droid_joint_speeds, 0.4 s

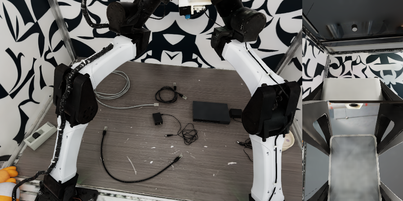R joints 21 129 130 78 -35 -108, 406 -53 602, -6 60 80, -100 -10 0, 69. L joints -27 124 122 72 30 -52, 402 7 602, 6 -59 81, -99 -11 0, 69. Camera -130 4 723, 64 8 -77, 13 -99 0

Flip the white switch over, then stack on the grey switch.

[0.00, -0.01, -0.02, 0.02, -0.01, 0.01, 0.39, 0.00, 0.00, 0.00, 0.01, 0.00, 0.01, 0.39]
